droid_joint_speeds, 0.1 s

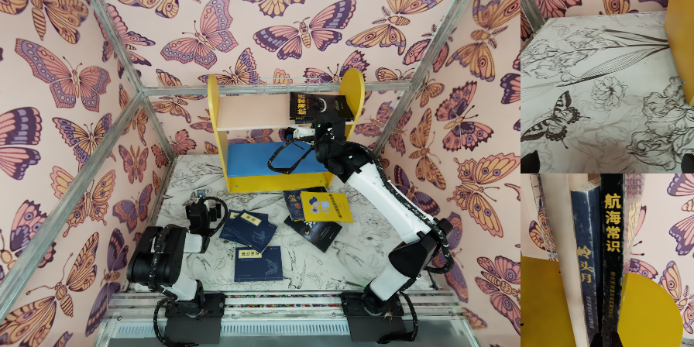R joints 33 97 106 -24 41 -84, 462 -131 432, 97 -14 -20, 20 4 98, 5. L joints -3 90 19 47 -12 2, 374 318 79, 90 16 -40, 13 -99 -11, 94. Camera -126 66 883, 64 1 -77, -1 -100 -2

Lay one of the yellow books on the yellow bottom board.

[0.09, -0.15, -0.10, -0.06, 0.10, 0.03, 0.96, 0.00, 0.00, 0.00, 0.00, 0.00, 0.00, 0.00]
